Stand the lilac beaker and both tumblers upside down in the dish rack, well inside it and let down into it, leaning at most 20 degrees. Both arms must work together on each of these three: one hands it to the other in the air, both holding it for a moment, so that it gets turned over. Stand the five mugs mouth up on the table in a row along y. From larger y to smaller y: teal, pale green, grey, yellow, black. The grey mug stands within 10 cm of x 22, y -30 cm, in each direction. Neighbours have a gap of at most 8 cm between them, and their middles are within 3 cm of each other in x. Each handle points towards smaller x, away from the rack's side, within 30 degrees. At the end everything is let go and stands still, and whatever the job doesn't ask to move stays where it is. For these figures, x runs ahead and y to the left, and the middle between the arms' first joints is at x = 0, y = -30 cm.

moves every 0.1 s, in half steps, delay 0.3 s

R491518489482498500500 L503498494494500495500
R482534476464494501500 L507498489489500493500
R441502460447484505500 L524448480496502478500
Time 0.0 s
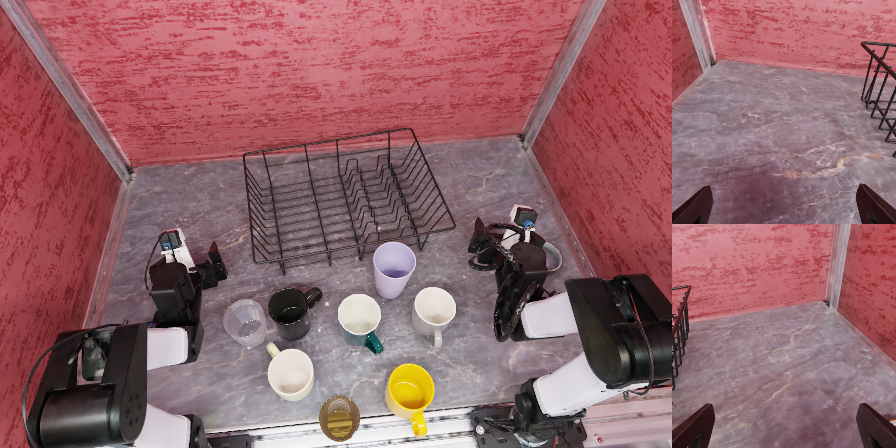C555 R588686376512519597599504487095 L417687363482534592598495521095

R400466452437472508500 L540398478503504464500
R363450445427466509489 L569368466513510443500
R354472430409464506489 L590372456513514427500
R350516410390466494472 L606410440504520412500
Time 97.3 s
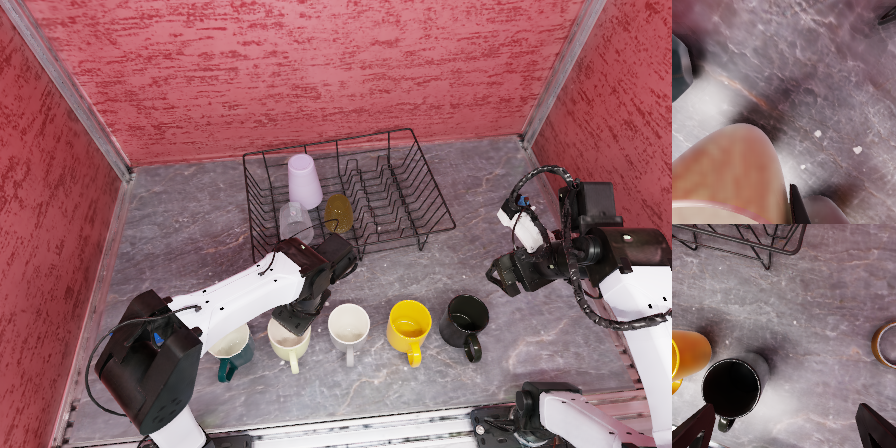C555 R578664339477589540588502547094 L477694327488599509558500582009

L502504502
L502508502
L502512500
L500512500500500500520
L498514498498500502520
L495508493496500504516
L491504489496500504500
L489474487494500503500
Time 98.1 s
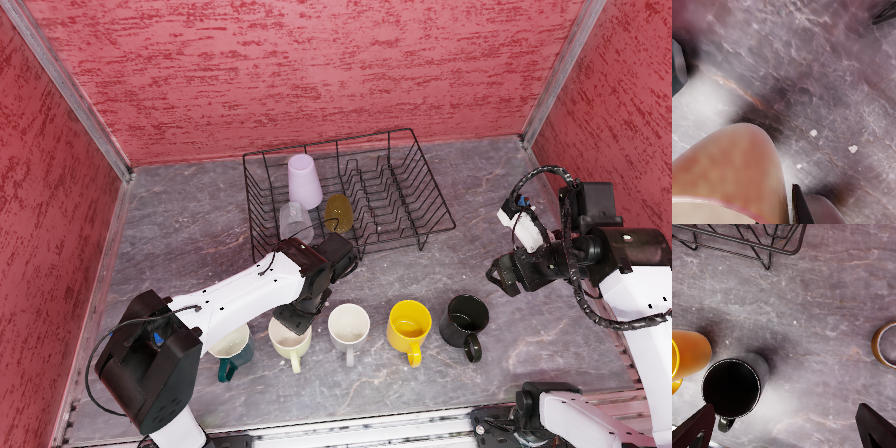C555 R578664339477589540588502547094 L477694328489599510558499582019

L489444487493500505500
L487408489494506501500
L479388486494512497500
L443382483495532489500
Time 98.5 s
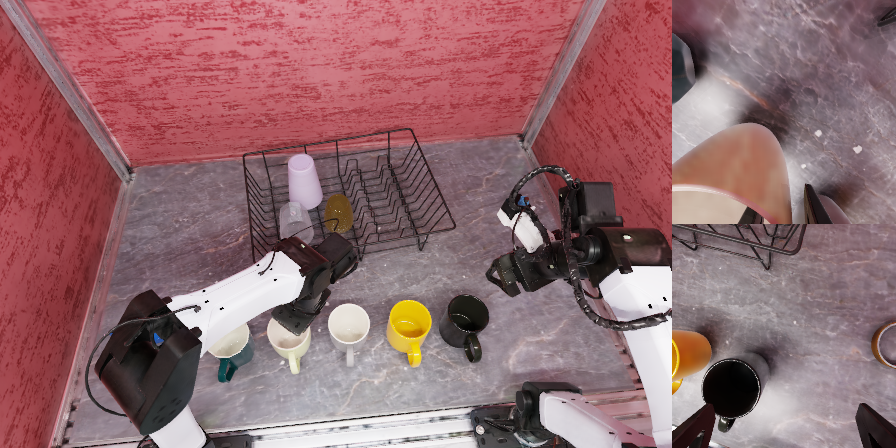C555 R578664339477589540588502547094 L477690328487599508558501582027

L415382482498548482500
L383406479504562478536
L377428480512572477536
L391472480516568483540
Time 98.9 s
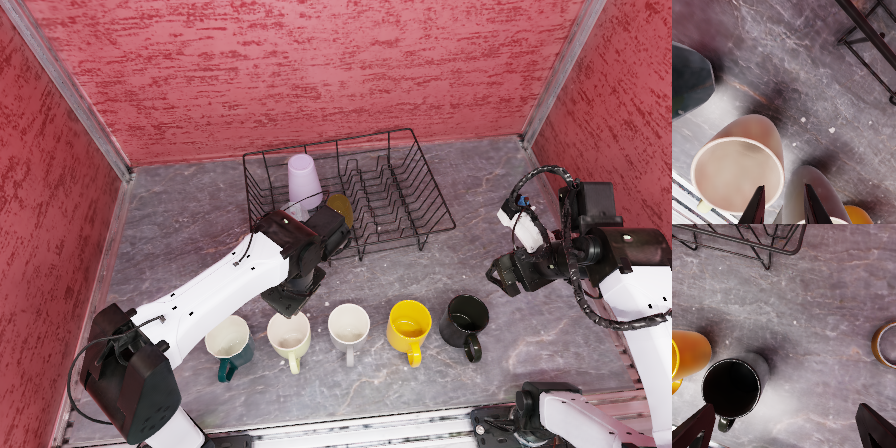C555 R578664339477589540588502547094 L473674329491599511562497578027

L413504484515564489533
L455524490511550493522
L484526502509538493506
L507518511509528493500
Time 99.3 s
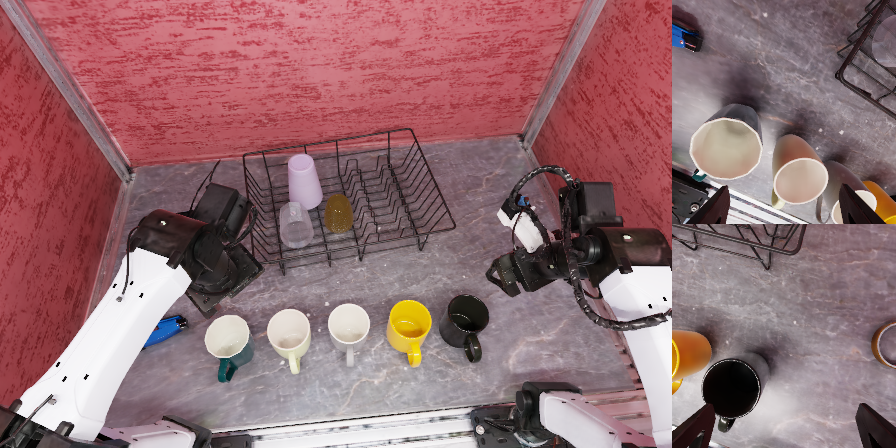C555 R578664339477589540588502547094 L449661327503598520576485563081

L515512515509518491500
L515506515509512491500
L515506513507508491500
L515504511507506493500
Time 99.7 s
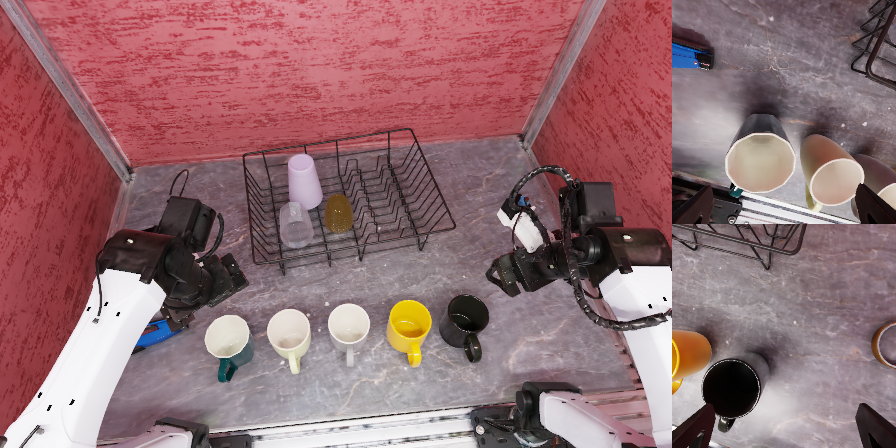C555 R578665339477589540588502547094 L443664324506598519585485551094

L515506511507506493500
L511504511507504495500
L509502509505504494500
L505500507
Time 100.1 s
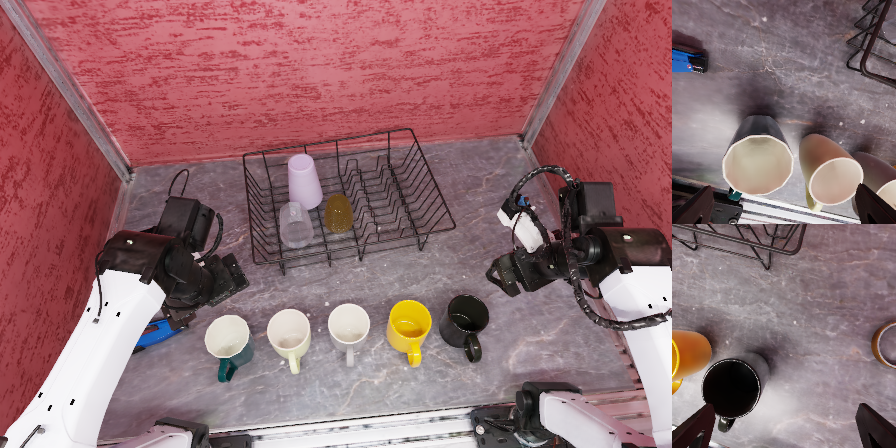C555 R578665339477589540588502547094 L443664325508598520586483548094

hold
hold
hold
hold
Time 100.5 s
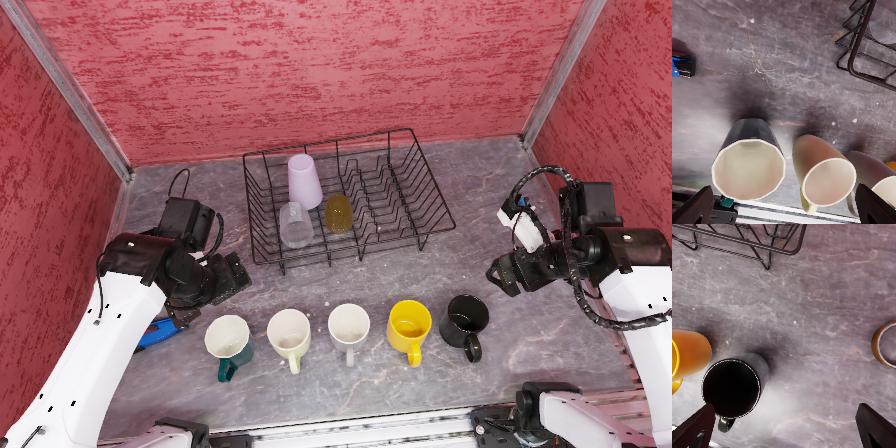C555 R578665339477589540588502547094 L445665326511597522586480546094

hold
hold
hold
hold
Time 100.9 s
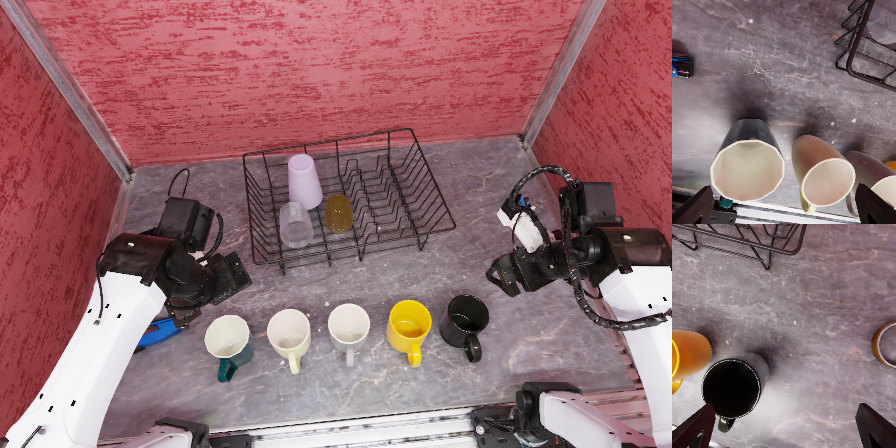C555 R578665339477589540588502547094 L445665326511597522586479546094

hold
hold
hold
hold
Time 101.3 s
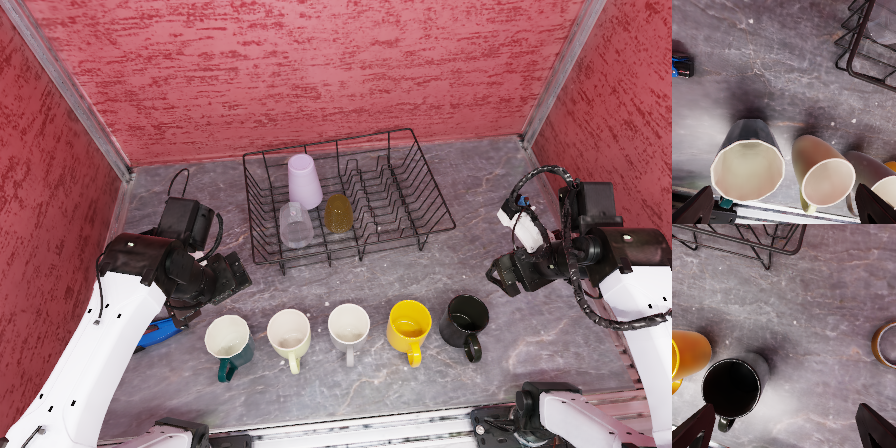C555 R578665339477589540588502547094 L445665326511597522586479546094

hold
hold
hold
hold
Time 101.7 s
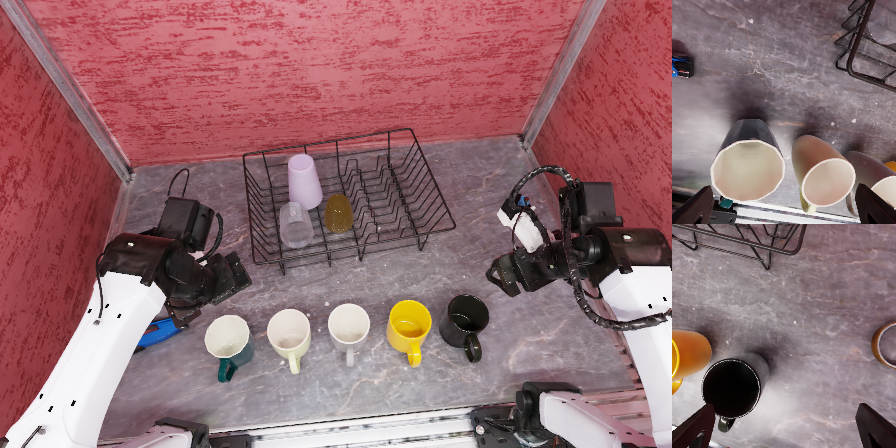C555 R578665339477589540588502547094 L445665326511597522586479546094

done
